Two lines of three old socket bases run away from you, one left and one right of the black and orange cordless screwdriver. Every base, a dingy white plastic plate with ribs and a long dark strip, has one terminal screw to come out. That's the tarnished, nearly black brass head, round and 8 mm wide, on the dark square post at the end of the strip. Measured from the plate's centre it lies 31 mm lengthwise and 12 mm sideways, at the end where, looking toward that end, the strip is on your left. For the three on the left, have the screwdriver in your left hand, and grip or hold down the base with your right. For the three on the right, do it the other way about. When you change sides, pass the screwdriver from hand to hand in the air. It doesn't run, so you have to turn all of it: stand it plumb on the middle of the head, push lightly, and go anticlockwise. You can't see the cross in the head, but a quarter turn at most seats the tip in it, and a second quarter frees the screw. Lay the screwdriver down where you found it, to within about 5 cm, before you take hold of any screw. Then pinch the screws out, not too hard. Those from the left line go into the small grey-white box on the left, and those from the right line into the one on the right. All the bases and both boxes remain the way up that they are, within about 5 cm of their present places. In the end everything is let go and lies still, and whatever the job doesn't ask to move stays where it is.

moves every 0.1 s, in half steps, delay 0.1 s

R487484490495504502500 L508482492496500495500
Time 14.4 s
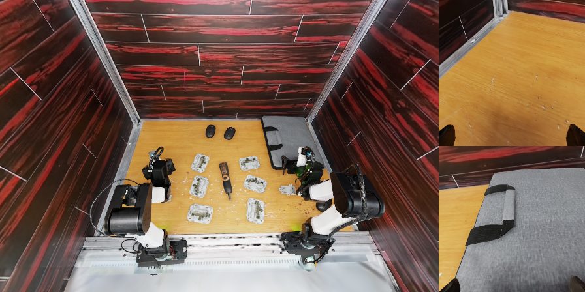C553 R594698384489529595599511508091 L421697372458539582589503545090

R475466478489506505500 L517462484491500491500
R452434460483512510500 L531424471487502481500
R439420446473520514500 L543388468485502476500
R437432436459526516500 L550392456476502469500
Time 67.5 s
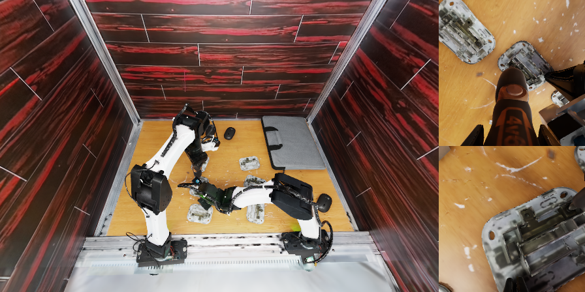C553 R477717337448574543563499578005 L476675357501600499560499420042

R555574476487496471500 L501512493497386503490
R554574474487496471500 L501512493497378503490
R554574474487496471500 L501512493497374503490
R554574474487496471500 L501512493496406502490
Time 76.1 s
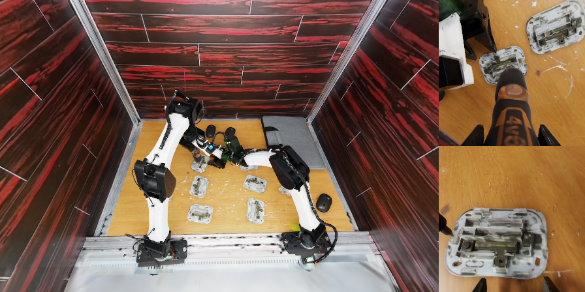C553 R485713384421557520525501597046 L473667370508600505442509419042

L501506502
R490502502500496500500 L502510504
R480504504500490500500 L502514504499500503490
R471506504500486500500 L502516505
R473510499497482499500 L502518505
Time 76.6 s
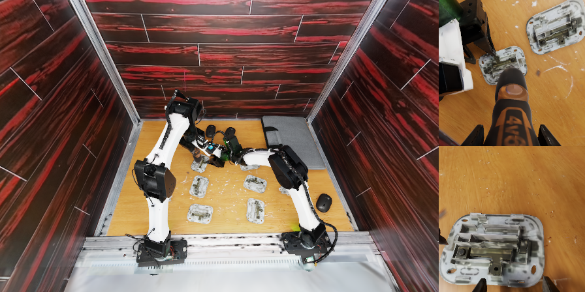C553 R482712387419556520523499597046 L473668370508600505442509419042

R483512492495486498500 L502514505
R494520485494490496500 L502514505500502504490
R502526484494494496500 L504512505
R502524486494494496500 L504512505
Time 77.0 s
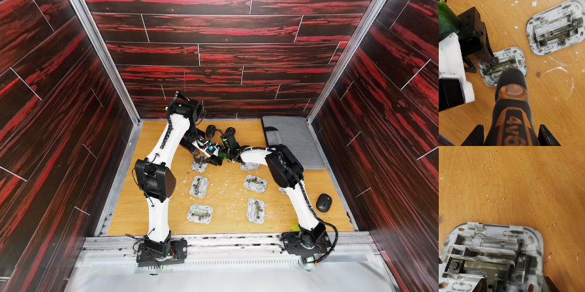C553 R480713388419556516519499598046 L473669371508600505441508419042

R502520486495496498500 L502514504
R501514488495496498500 L500518504499502507490
R501508488 L500518504499502507490
R501508488 L502518505501502506490
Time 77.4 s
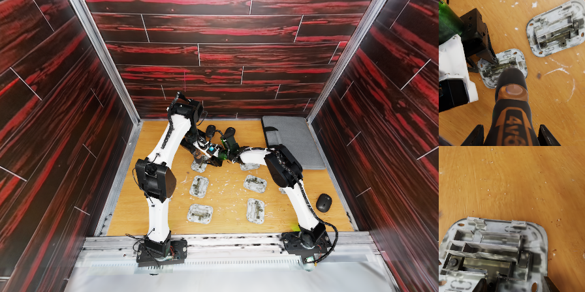C553 R480715387419556515518500598046 L474670371508600504441508420042

R501508488 L501520506500502509490
R502508490 L500522504500502509490
R500508491 L498516505501502508490
R501508493 L496516506501500506490
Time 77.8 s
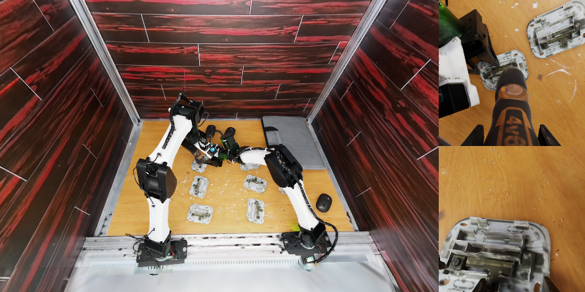C553 R480715387419557514517501598046 L475672371507600504440507421042

R500506496 L495510504501500506490
R501504497 L493506505501500506490
R501504497 L493506505501500506490
L493506505501500506490
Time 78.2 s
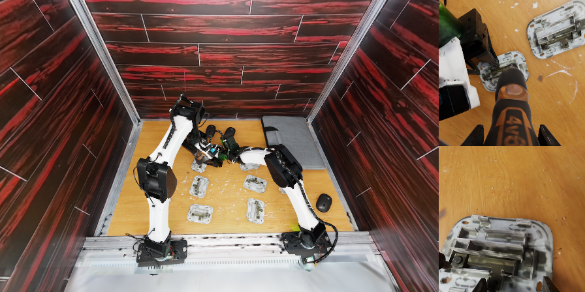C553 R480715386419557513517501599046 L475672371507600504440507421042

L495504504
L497504503
L499504503
hold
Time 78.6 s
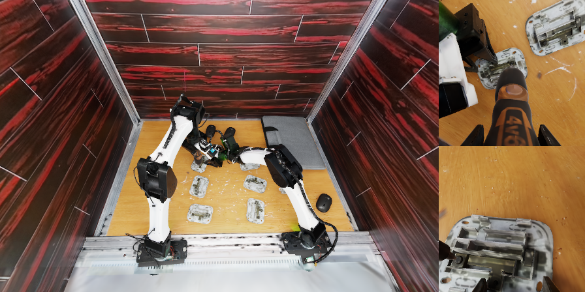C553 R480715386419557513517501599046 L474673371504600504440506421042

hold
L501496502
L503496501
L503496501
R504514494498500496500
R509526491495502493500 L502498499
R516544486490502487500 L502500499
R522558481486504484500 L502500499501502502490
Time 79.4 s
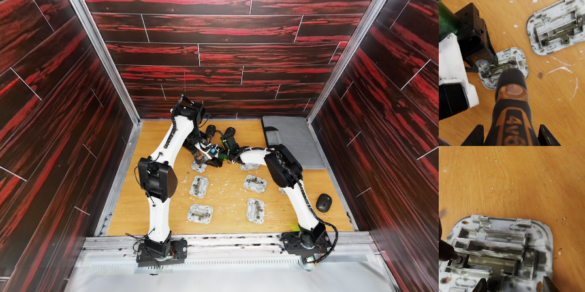C553 R480715386419557513517501599046 L475673371504600504439506421042

R526564480485504480500 L501502497
R529574476482504479500
R534582472481504476500
R535586471478504475500
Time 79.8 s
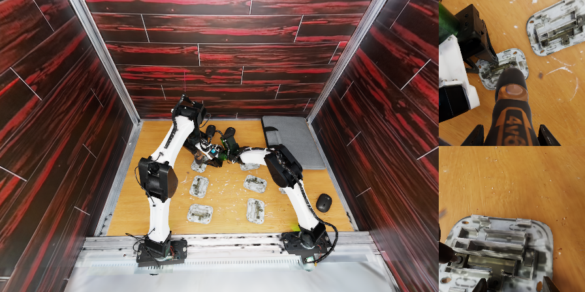C553 R480715386419557513517501599046 L475673371504600505439506421042

R536590469478506475500
R538594468477506473500
R542600466476506471500
R543604464476506469500
R547608462473506468500
R544608461473506468500
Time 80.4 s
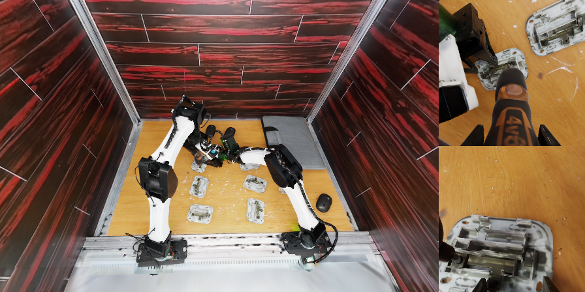C553 R480715386419557513517501599046 L475674371503600504439505421042

R544608461474506470500
R544608461474506470500
R544608461474506470500
R544608461473506468500
R544608461473506468500
R544608461473506468500
R544608461473506468500
R544608461473506468500 L500498500
R544608461473506468500 L500500500
R544608461473506468500 L500502500
R544608461473506468500 L500502500500500500490
